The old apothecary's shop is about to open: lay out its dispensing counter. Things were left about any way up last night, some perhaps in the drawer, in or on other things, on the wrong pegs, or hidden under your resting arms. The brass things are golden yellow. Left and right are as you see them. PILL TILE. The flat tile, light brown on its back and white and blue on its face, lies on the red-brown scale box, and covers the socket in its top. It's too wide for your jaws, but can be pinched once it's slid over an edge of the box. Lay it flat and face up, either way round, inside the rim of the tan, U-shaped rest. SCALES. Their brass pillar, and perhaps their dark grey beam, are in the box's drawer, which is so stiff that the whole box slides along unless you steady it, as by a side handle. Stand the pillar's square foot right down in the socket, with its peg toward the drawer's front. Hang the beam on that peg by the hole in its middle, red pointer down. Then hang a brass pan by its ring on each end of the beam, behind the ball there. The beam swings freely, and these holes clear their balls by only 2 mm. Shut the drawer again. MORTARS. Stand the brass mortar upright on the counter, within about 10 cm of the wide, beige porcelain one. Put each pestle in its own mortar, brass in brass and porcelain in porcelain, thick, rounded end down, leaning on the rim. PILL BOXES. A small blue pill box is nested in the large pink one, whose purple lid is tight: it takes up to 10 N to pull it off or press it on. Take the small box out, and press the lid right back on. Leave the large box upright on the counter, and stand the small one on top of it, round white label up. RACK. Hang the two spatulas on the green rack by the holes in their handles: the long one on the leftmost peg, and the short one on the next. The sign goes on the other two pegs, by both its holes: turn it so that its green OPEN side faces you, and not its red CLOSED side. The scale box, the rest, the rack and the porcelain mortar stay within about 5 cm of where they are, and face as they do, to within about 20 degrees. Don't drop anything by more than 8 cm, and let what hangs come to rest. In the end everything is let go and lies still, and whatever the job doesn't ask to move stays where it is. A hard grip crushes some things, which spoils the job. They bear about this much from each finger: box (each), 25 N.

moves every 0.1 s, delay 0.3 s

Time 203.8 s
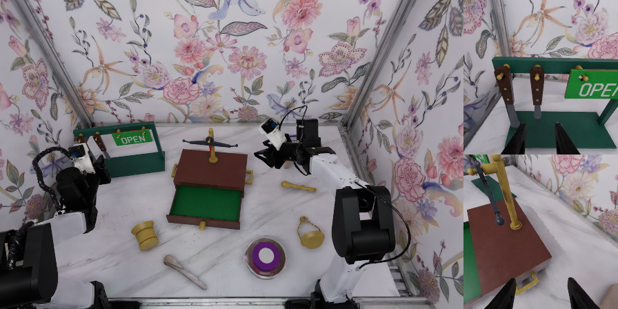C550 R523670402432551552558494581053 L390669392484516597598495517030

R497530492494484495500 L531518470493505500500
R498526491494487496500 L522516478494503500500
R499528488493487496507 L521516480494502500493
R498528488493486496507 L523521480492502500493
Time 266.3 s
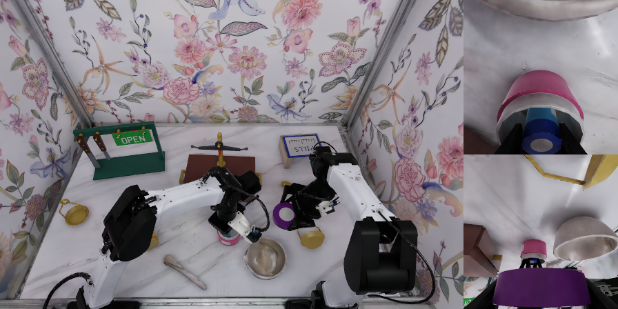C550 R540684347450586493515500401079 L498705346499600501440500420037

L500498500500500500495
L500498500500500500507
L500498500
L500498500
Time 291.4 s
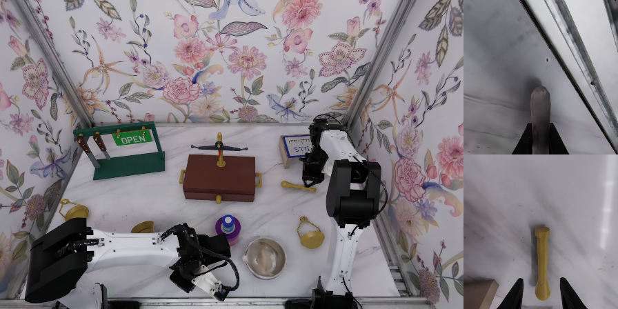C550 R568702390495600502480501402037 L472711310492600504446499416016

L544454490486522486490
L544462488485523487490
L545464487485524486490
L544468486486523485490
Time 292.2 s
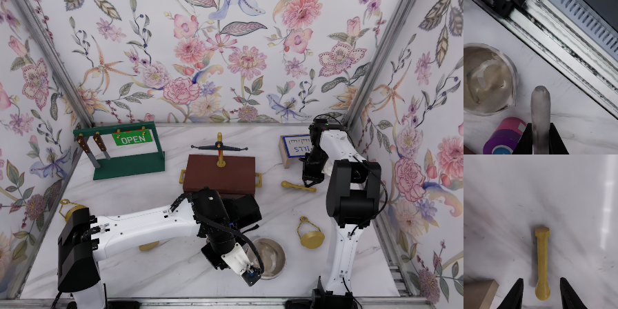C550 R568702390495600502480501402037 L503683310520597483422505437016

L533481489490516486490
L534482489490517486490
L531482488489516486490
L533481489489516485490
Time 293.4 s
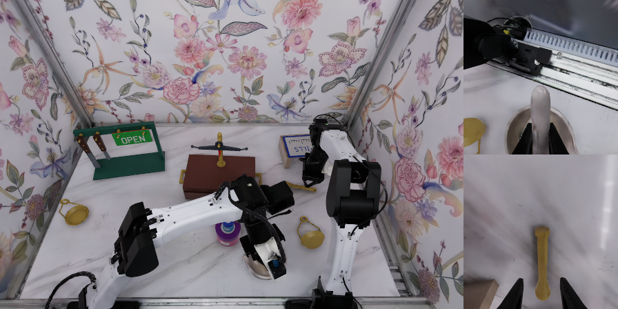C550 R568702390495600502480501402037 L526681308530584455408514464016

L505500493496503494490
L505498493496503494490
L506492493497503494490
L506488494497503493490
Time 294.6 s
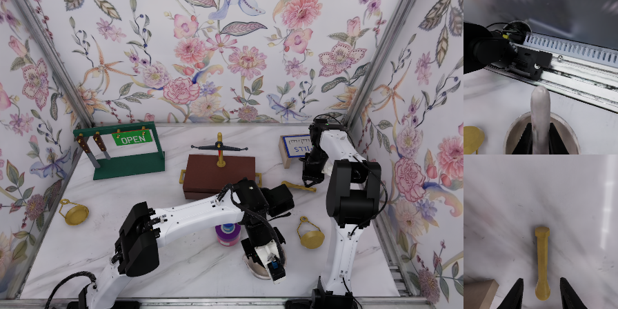C550 R568702390495600502480501402037 L528684307531582452407516466016

L500494500
L500494500
L500495500
L500495500
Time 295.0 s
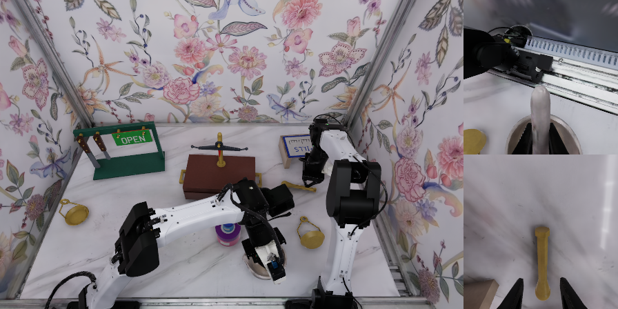C550 R568702390495600502480501402037 L528683306532581450407516467016

L500496500
L500496500
L499497500
hold
hold
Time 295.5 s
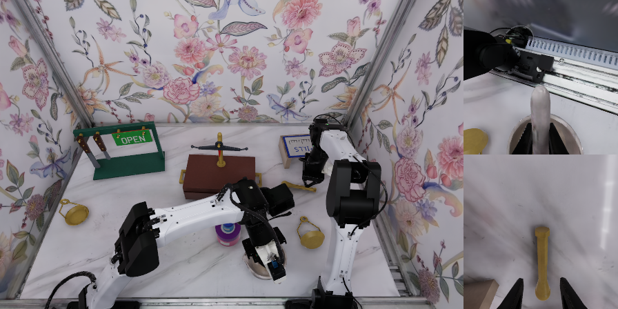C550 R568702390495600502480501402037 L528683306533581451407517467016

L499502500
L500503500
L500503500
L499503500
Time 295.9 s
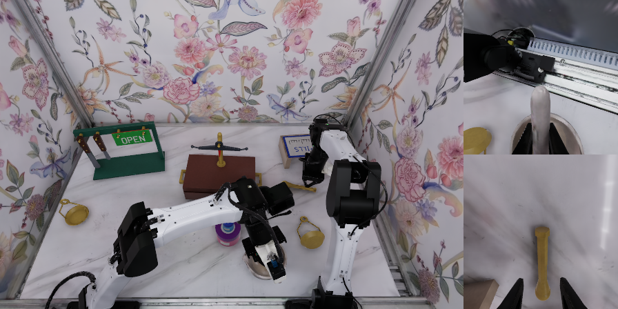C550 R568702390495600502480501402037 L528681306534580451407518467016

L500502501
L499502501
L500502500
L500502500
L500510500
L500517501501501500490
L499525500
L500526501500501499490
L502519502
L503514502501501497490
L504512501501501497490
L502513501
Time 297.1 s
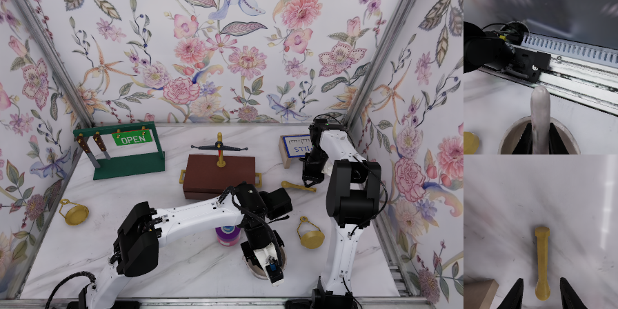C550 R568702390495600502480501402037 L527688306531581450407516467016

L501513500
L501510500
L500511500
L500511500
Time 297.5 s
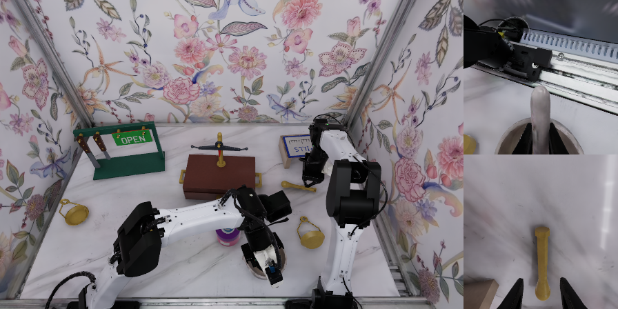C550 R568702390495600502480501402037 L528691306532581451407517467016

L500513500500502499490
L500511500
L500509500
L499509499
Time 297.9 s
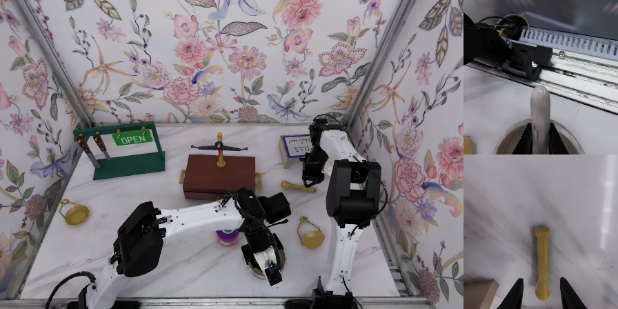C550 R568702390495600502480501402037 L528693306533581451407518467016

L499509499
L499509499
L499507499499500500518
L500505500499500500518
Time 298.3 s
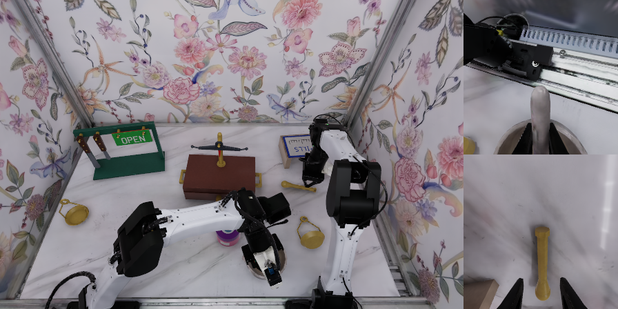C550 R568702390495600502480501402037 L528693306533580451407519468016

L500503500499500500516
hold
hold
hold
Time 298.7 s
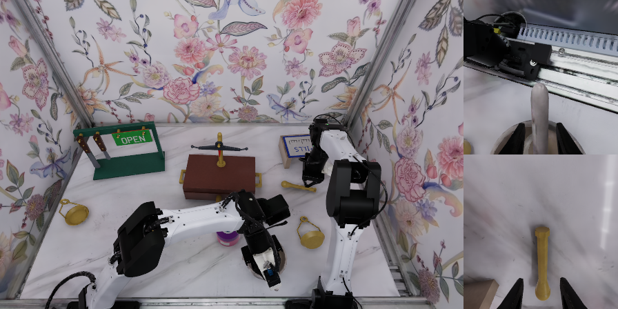C550 R568702390495600502480501402037 L528695306533581451407519469032

hold
L499502500
L499502500
L499502500
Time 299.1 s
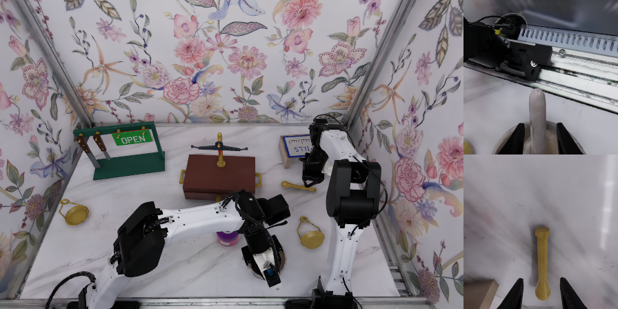C550 R568702390495600502480501402037 L528695306534580450407520469033

L499502500
L499502500
L499502500
L499502500
L499502500
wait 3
L496490507
L491480513
L485468519500497502500
L481459522500495503500
L475460515498490507508
L471463508497485510508
L469466504496481513508
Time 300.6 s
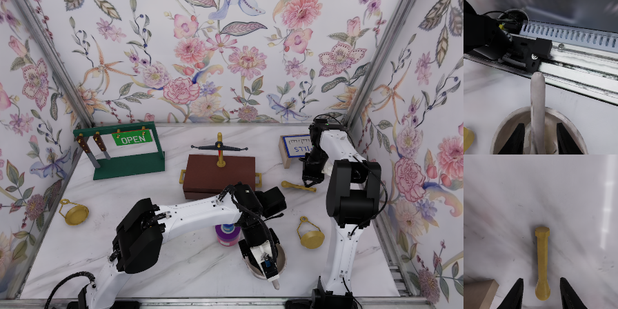C550 R568702390495600502480501402037 L526693310534580451408518467033

L469469503497479514505
L468477505497477515505
L467485507497475515500
L468488508497474515500
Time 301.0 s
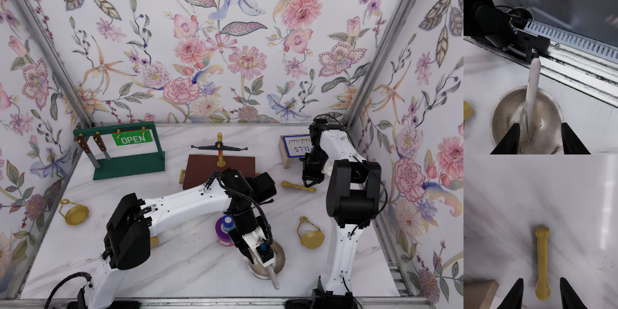C550 R568702390495600502480501402037 L519683315534581452412508453044

L470488510498474514500
L473488511498474513505
L473490511498474513505
L474491511499474513500
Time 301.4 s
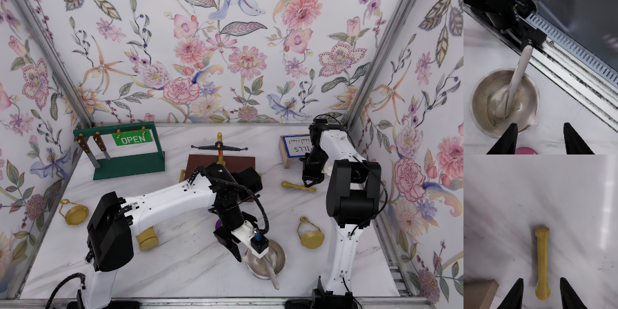C550 R568702390495600502480501402037 L510680317533582454426492433047

L474491511499474512500
L474492511499475512500
L474492511499474512500
L474493511499474512500
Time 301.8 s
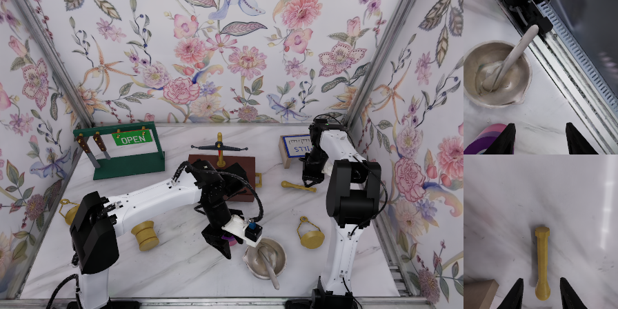C550 R568702390495600502480501402037 L503679319534583456444480420052

L473494511499474512500
L473494511500474512505
L473495512500474512505
L475495511500476512500
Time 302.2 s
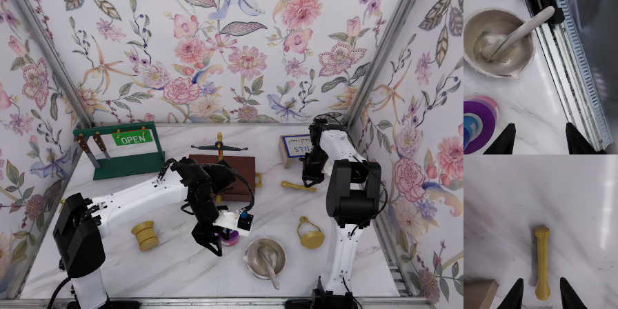C550 R568702390495600502480501402037 L495679321534585460472469409052

L477496510500479511500
L480496508500482509500
L484497505501488507500
L485496504502490507500
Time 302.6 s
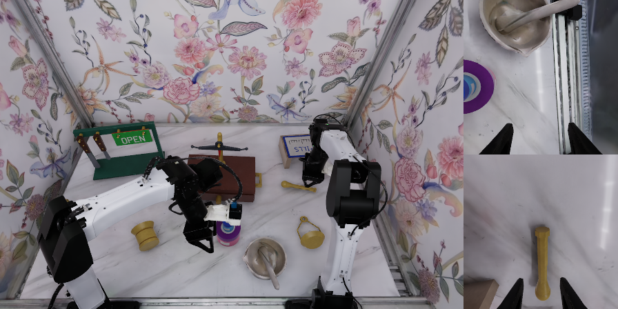C550 R568702390495600502480501402037 L488678324534587464498463407056

L486496504502491506500
L484496504502490507500
L483496504502490507500
L484495504502490507500
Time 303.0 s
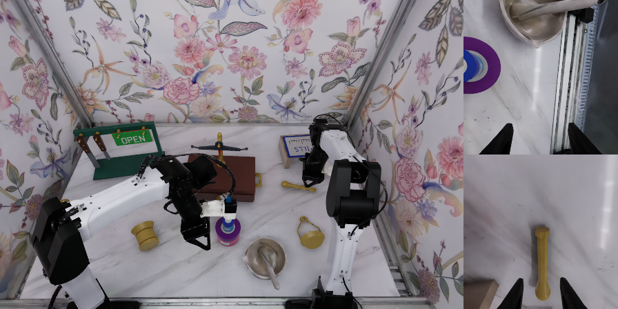C550 R568702390495600502480501402037 L485679326534588466512460409056

L486496503503492506500
L488496503503495505500
L490496502504497504500
L492496502504498503500
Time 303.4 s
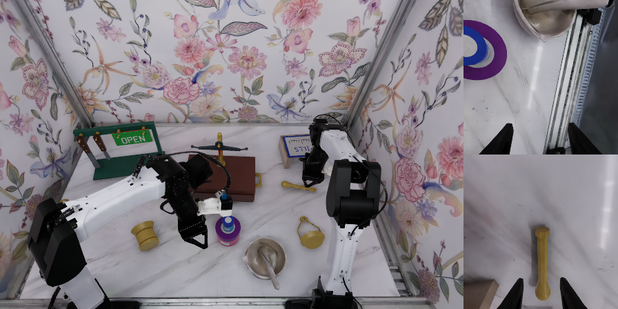C550 R568702390495600502480501402037 L482679327533589467522459412056

L493496502504499503500
L493496502504499502500
L494496501504499502500
L496497501
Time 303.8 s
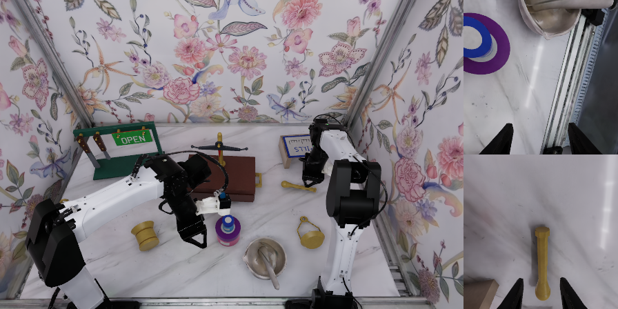C550 R568702390495600502480501402037 L481679327533589468526459412056

L497499500
L499501500
hold
hold
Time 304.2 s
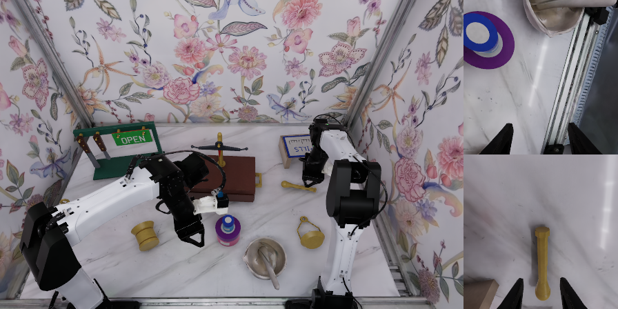C550 R568702390495600502480501402037 L480677328532590472527463411056

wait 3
L493501502498493503500
L486502504496486506500
L479502507495480508505
L475500508495476510505
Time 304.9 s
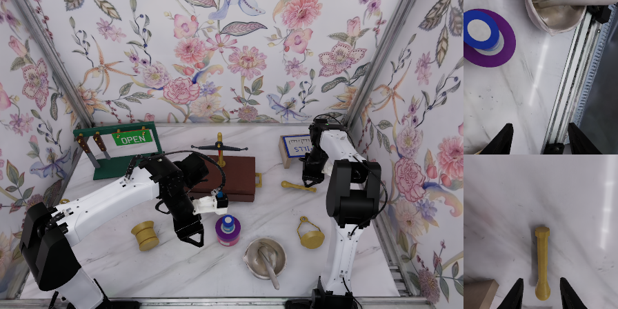C550 R568702390495600502480501402037 L479677328531591472528463411056

L474499508495475510500
L474500507495475510500
L474501506495474511500
L474502506495474511500
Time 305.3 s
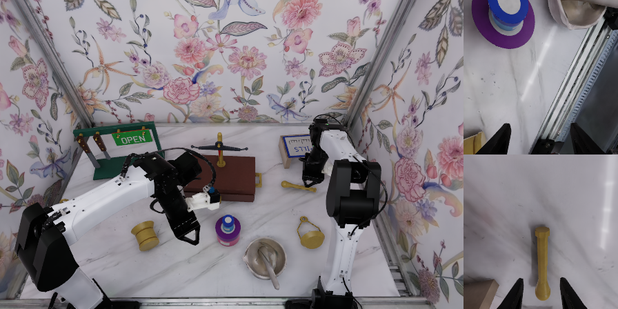C550 R568702390495600502480501402037 L473679330529592473547462420061

L474502506495474511500
L473502507494474511500
L473503506494474511506
L473504506494474511506
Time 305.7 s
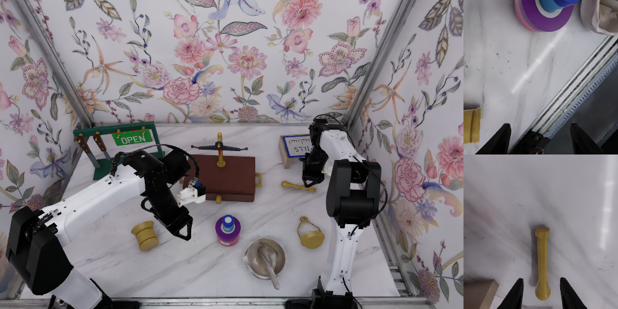C550 R568702390495600502480501402037 L466679332527593476569464437061

L473505505494474512505
L474504505494474512500
L474505505494474511500
L473507504494474511500
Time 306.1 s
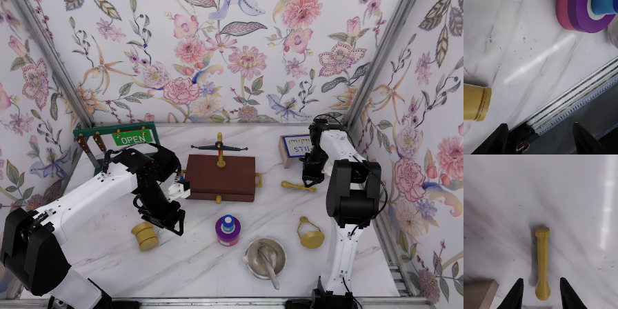C550 R568702390495600502480501402037 L458681335523594477586469460067

L472508504494474511500
L473508504494474511500
L474510504495474511507
L474513504494474511507
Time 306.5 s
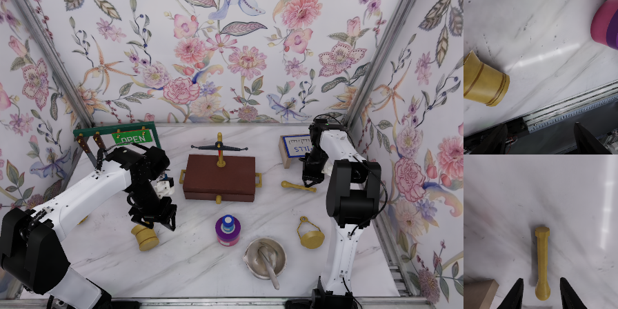C550 R568702390495600502480501402037 L450683337520595477596476485068

L475518504495474511507
L477520507496475510500
L483517506498481508500
L486516507499484506505
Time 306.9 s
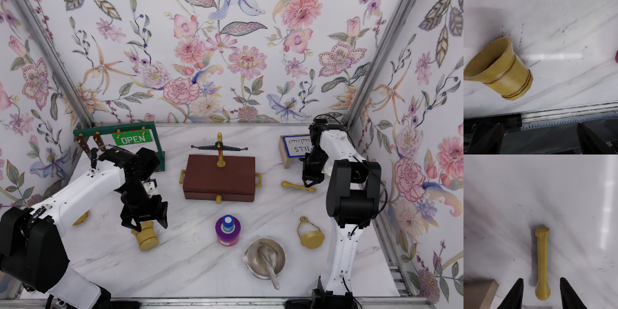C550 R568702390495600502480501402037 L443686338517596476598485508075

L488516507499486506505
L488516506498487505500
L490515506498488505500
L492513504498491504500
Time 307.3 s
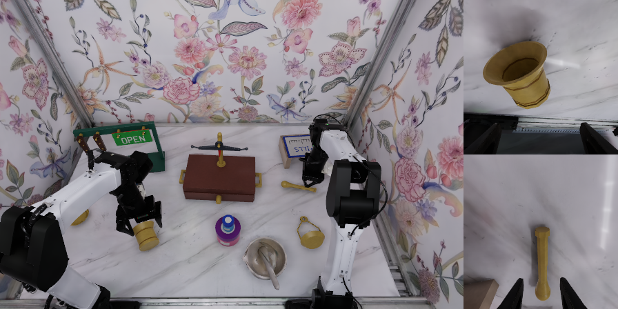C550 R568702390495600502480501402037 L437691339515596477595493531082

L492513503498492504500
L492512503498492504500
L492512503497492504500
L492513503497492504500
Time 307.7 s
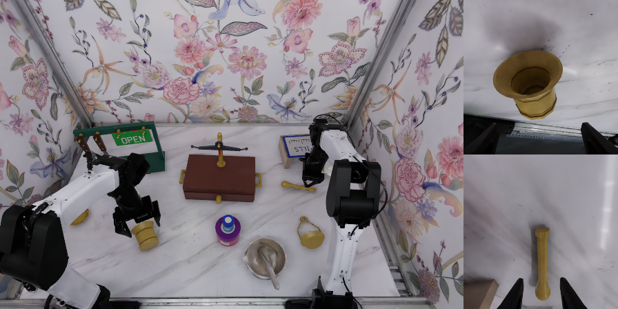C550 R568702390495600502480501402037 L434694340515596478591495540083

L493511502497494504500
L494509501497496503500
L496506501498498502500
L496506500498498502500
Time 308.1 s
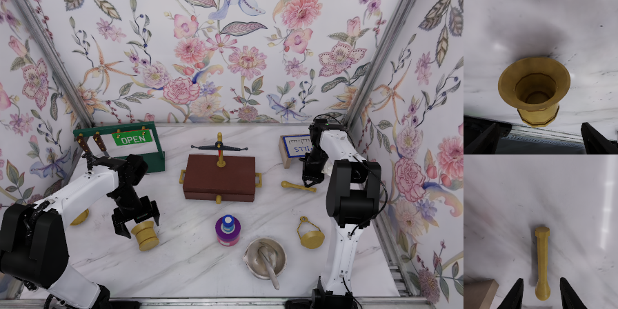C550 R568702390495600502480501402037 L433696341514597478588497547083

L497506499498499502500
L496505499497499502500
L497504499498499502500
L498503500
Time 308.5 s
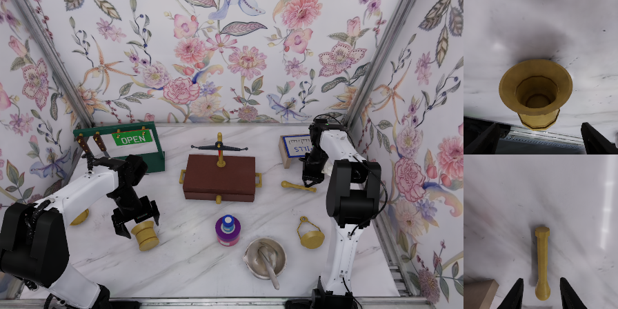C550 R568702390495600502480501402037 L432697341514597479587498549083

hold
hold
hold
hold
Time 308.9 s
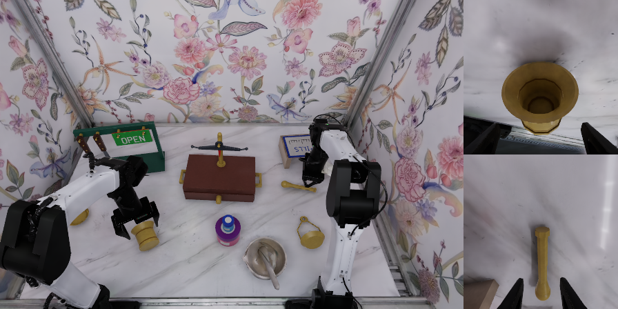C550 R568702390495600502480501402037 L432698341513596477587500550083

L501508498
L502515498501500500500
L502516498
L502515500502499500500
L503513503503500500500
L504512502
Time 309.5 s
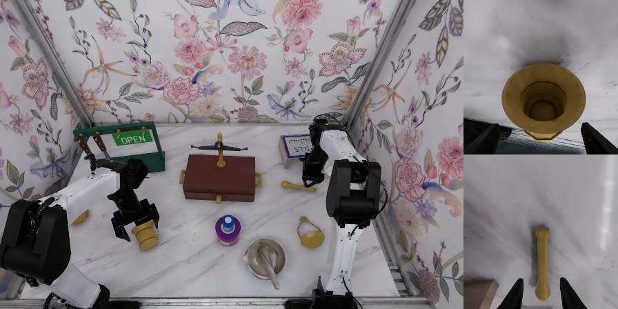C550 R568702390495600502480501402037 L431701340513596476586501550083

L504510502
L504509501
L503509501
L503509500
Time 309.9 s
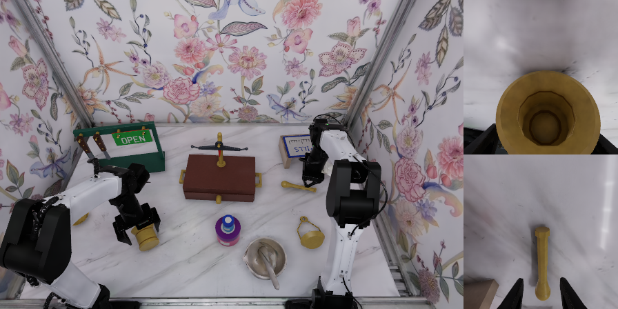C550 R568702390495600502480501402037 L431704340512597477586501551083

L503508500
L503505500
L503502501
L503501501
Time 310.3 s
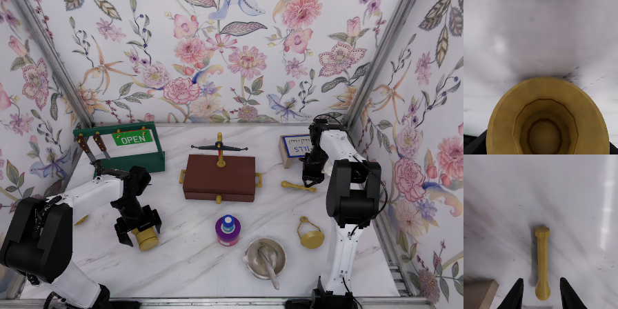C550 R568702390495600502480501402037 L431707339512597478586501551083

L503501500
L502501500
hold
L500500500500500500460
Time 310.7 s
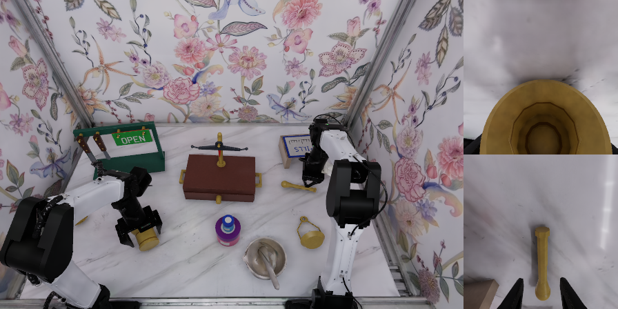C550 R568702390495600502480501402037 L432708340513597479586500551083

L500500500500500500460
L500500499500500500460
L500500499500500500460
L500500499500500500460
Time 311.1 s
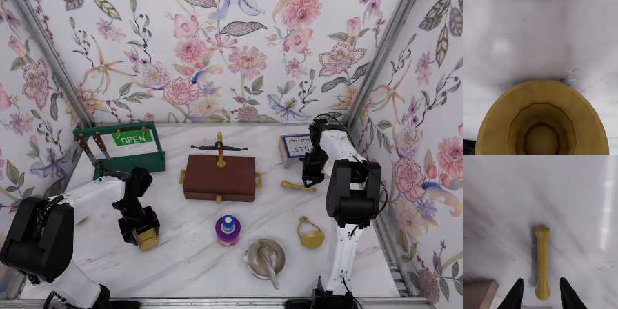C550 R568702390495600502480501402037 L432708340513597479586500550061

L500500499500500500460
hold
hold
hold
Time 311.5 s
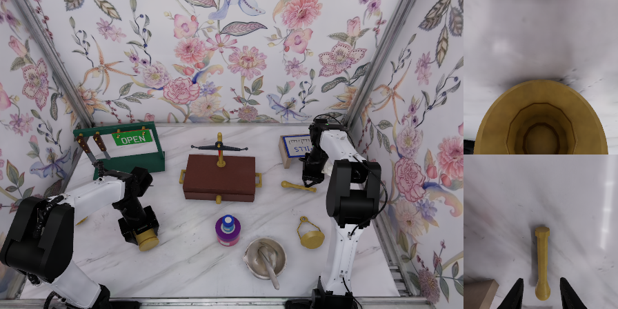C550 R568702390495600502480501402037 L432708340513597479586500551058

hold
L500488499
L500476499
L505468498503504498490
L510462498508508495490
L516467498513513492490
L520477495514516489490
L522486494514518488490
L524492494514520487490
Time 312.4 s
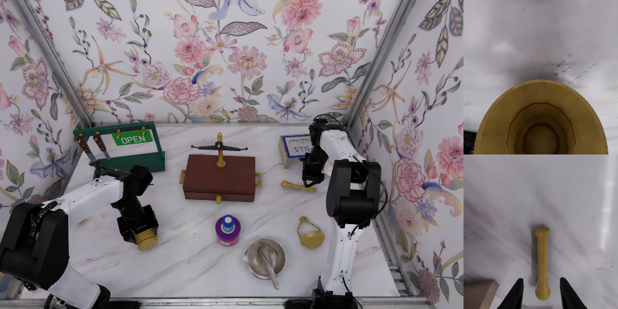C550 R568702390495600502480501402037 L433703339512598482588498547058

L526492499516520485490
L529490502518521484490
L530489503519521483490
L531488504520521483490
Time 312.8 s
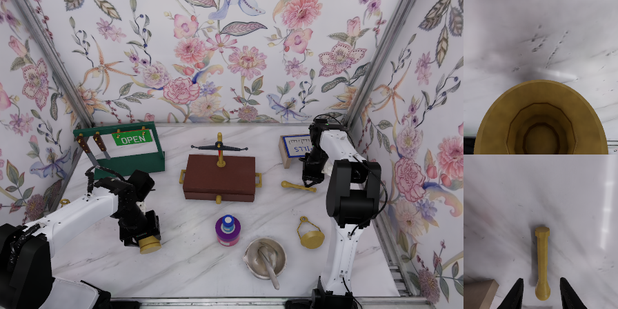C550 R568702390495600502480501402037 L438701334517598489594487530058

L532488505520521482490
L533487506521521482490
L534486507521522482490
L535484507522522481490
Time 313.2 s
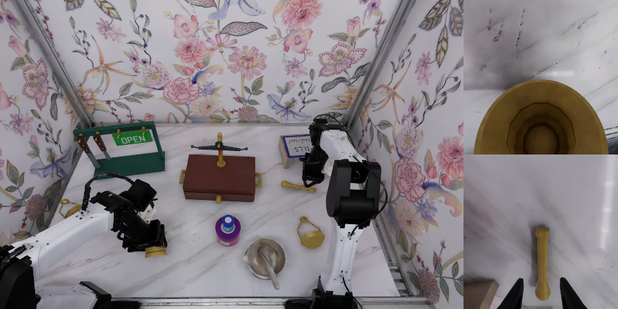C550 R568702390495600502480501402037 L443701331525597496596476512058

L536483508522522481490
L537482508522522480490
L538480508523522480490
L538479508523523479490
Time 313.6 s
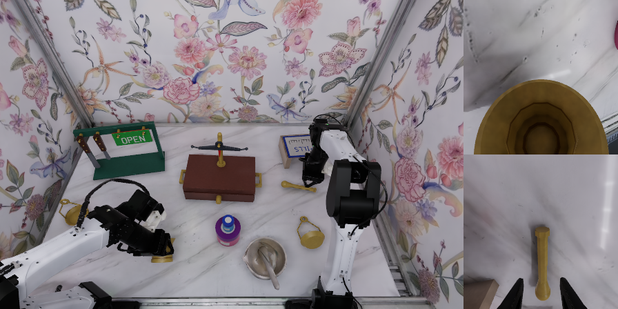C550 R568702390495600502480501402037 L450703327536593504593465487058

L539477508524523479490
L540476508524523478490
L541474508525523477490
L542473508525524477490
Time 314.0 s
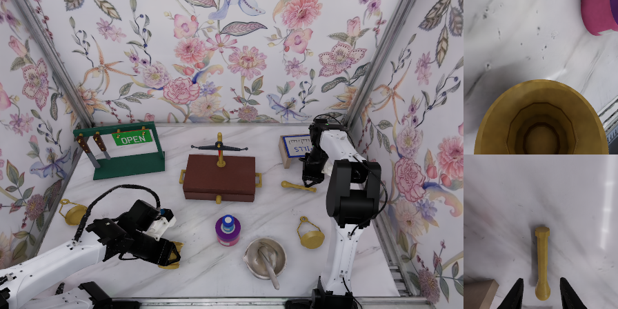C550 R568702390495600502480501402037 L456704324547588507584458464058

L542470508525524476490
L543469508526524476490
L543468507526524475490
L543468506526524475490
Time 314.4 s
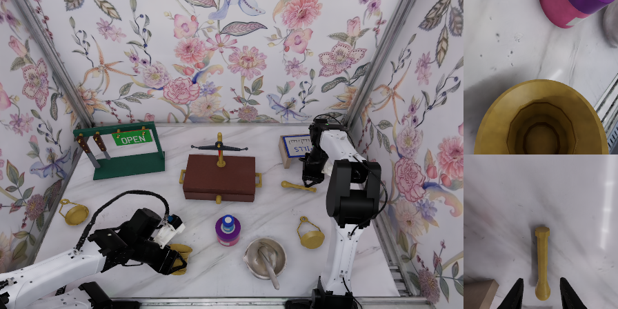C550 R568702390495600502480501402037 L462705322558581507570456444058

L543469505525525476490
L542469504525525476490
L542468502525525475490
L541468501526525475490
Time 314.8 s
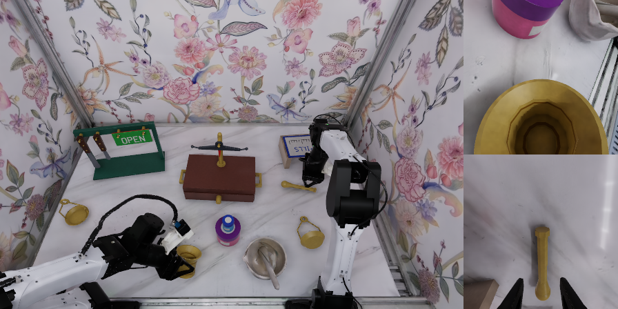C550 R568702390495600502480501402037 L470705320569572506551457425058

L540468500526525475490
L539467500526525475490
L539467499526525474490
L538466498526525474490
